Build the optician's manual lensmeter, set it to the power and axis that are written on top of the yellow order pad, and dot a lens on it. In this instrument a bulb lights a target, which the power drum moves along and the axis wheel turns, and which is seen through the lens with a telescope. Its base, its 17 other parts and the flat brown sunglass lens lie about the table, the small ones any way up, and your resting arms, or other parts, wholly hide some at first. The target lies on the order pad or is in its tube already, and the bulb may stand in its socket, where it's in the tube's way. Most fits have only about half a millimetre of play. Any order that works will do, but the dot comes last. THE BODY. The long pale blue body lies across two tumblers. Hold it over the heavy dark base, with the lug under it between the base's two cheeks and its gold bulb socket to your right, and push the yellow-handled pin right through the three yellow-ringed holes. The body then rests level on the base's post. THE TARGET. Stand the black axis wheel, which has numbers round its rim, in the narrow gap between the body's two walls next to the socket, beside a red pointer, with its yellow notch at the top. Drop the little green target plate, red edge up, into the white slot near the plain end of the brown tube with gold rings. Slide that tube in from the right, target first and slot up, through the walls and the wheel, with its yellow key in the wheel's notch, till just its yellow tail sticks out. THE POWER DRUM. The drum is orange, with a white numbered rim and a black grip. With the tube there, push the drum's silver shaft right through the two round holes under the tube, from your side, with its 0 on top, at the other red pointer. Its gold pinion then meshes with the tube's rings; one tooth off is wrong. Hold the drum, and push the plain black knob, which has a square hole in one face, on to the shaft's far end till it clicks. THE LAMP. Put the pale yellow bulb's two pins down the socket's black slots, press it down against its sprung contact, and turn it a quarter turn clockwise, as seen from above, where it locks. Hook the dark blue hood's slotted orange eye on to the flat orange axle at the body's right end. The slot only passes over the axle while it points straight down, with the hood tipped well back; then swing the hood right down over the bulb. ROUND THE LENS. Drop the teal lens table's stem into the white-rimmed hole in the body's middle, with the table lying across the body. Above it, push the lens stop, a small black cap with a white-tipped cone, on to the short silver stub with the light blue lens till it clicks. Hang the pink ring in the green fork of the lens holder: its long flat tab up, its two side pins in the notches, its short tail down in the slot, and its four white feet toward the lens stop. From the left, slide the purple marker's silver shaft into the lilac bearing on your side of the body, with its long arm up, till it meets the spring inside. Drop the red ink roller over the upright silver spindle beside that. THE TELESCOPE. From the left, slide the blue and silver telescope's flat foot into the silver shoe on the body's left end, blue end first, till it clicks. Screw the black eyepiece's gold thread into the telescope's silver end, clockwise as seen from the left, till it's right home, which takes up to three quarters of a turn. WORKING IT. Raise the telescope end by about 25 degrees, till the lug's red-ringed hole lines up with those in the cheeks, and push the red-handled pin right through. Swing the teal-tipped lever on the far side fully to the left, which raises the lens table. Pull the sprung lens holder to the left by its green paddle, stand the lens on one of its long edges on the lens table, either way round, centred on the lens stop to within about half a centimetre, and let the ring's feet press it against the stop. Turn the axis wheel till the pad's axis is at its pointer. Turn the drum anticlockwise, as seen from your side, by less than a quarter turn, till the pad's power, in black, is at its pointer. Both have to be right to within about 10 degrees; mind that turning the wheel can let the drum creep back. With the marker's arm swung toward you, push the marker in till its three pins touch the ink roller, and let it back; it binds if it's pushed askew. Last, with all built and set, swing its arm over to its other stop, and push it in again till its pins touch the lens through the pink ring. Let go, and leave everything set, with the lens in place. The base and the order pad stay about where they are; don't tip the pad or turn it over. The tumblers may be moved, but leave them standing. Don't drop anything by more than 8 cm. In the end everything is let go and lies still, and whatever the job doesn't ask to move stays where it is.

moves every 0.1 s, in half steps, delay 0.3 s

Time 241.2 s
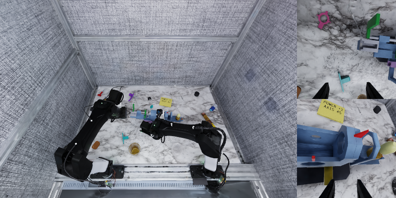C550 R532686354540563567590461483031 L456670358507591541600491503054

R557446503453504543504 L430478518527512517500
R562444507453504555500 L472484524519516512500
R562468515459500562512 L504488527512518506500
R552494518468496567510 L508492524508514502500
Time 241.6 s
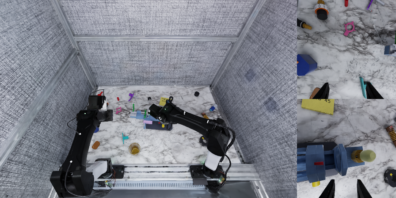C550 R542679359537581546593469480032 L435668355499584554600497508054

R519530512479488550505 L507494522506510501500
R489554508489482535500 L505494521506508501500
R468556510495480522500 L504496518504506500500
R468548515501484519500 L502496513
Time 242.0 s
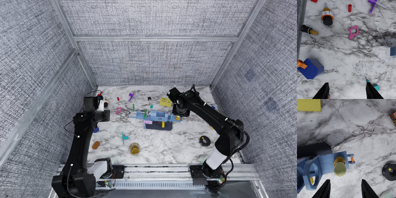C550 R557675364518595527596490473044 L433667356498582557600500503054

R477532510502488514500 L501496507
R484520505500490509500 L500496504
R485504508502490510500 L499496502
R486502506500492509500
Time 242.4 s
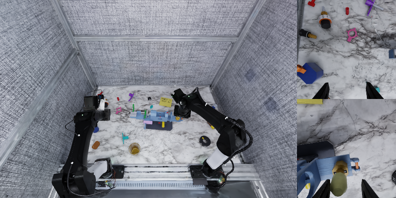C550 R556683365509597524597497477044 L434667358500581559600500500054

R487502502501492507500
R488502501499492506500
R491502500499494506500
R496502500
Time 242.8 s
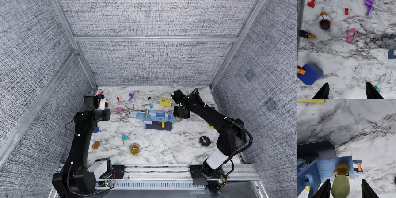C550 R555685365507597525598499478044 L434667359500581559600500500054

hold
hold
hold
hold
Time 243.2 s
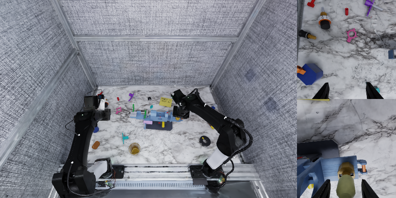C550 R554685365504597524598501481044 L434667359500581559600500500054

hold
hold
hold
R501498503501494498500
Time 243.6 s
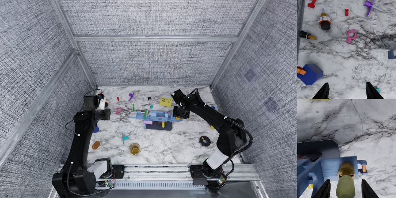C550 R554685365503597524598501481044 L434666359500581559600500500054

R501496507501488498500
R501496507501488498500
R499496506501492498500
R497496505
R497496505
R497496505
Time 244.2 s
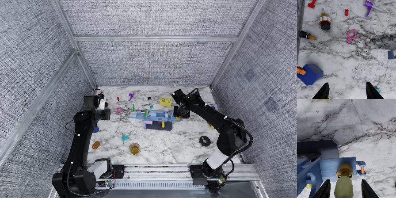C550 R554685366503597524599500485044 L434666359500581559600500500054

R497496505
R495496504
R495496504
R497496505
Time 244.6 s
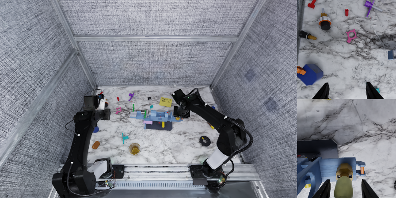C550 R555685366503597524599500486044 L434666359500581559600500500054

R498498504
R498498504
hold
hold
hold
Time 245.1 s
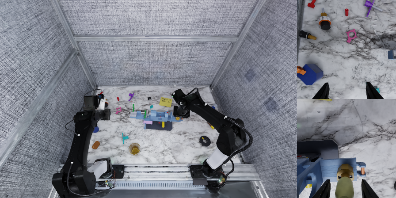C550 R554685366503597524599500486044 L434666359500581559600500500054

hold
hold
R500500500500500500465
R500500500500500500465
R500500500500500500483
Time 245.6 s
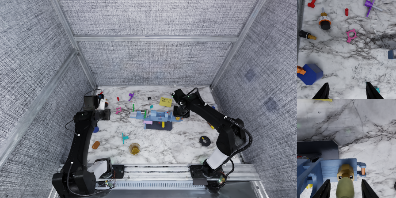C550 R554685366503597525599500486044 L434666359500581559600500500054

R501500498500500500489
R501500498500500500489
R501500498500500500489
hold
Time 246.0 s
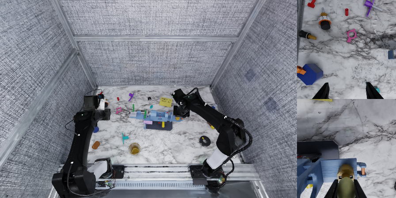C550 R554685366503597525599500486021 L434666359500581559600500500054

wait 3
R501492498
R501484498
R501472498
R501462498
R501444498
R502432496
R504452493
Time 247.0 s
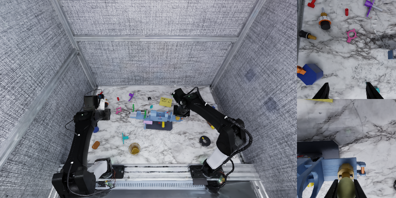C550 R554683366503597525599500486021 L434666359500581559600500500054

R507482486493500496490
R509508482489500494490
R507510486491500495490
R506508489493500496490
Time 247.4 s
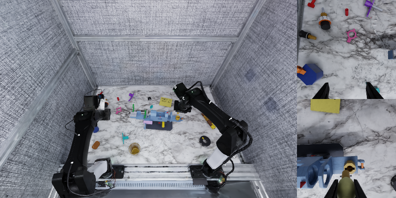C550 R553673368501596529599503486021 L434666359500581559600500500054

R505506491495500497490
R504504493
R502502496
hold
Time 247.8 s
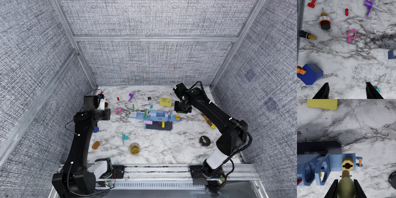C550 R554673367502597526599502486021 L434666359500581559600500500054

hold
hold
hold
hold
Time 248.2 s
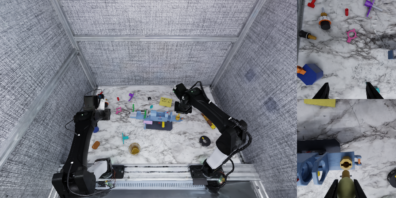C550 R554674366503597524599500486021 L434666359500581559600500500054

R513510518
R525522534
R540536553501500498490
R543544565
R540548566
R540550566502496501490
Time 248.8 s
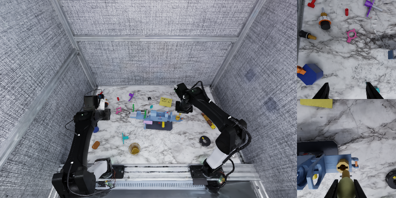C550 R557675368504597524599500485021 L434666359500581559600500500054

R540550566
R538550565503494499490
R538546570504494500490
R536542573504494500490
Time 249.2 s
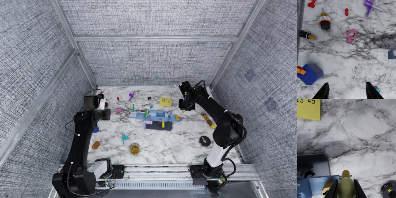C550 R565682378506597522599498484021 L434666359500581559600500500054

R537534576508496502490
R538532578509496500490
R539532577509496500490
R538530574509496500490
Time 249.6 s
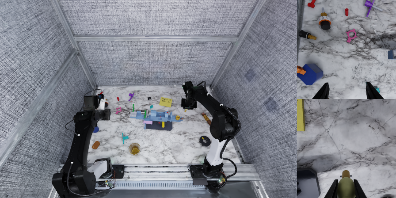C550 R573691387507598519599496484021 L434666359500581559600500500054

R532536564508496502490
R523534551506496501490
R514530541506496501490
R507520535508496502490
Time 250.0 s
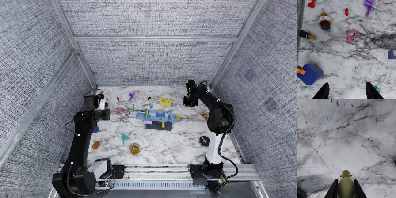C550 R581698396508598520599495484021 L434666359500581559600500500054

R503518529508498502490
R500516522508498502490
R500518518507500504490
R498522512
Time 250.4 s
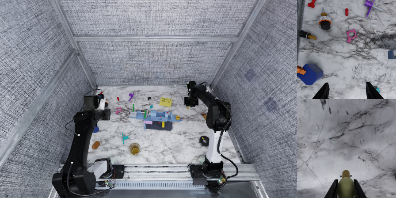C550 R584704401508598520599495486021 L434666359500581559600500500054

R499526506
R501530503
R499534502
R499530502
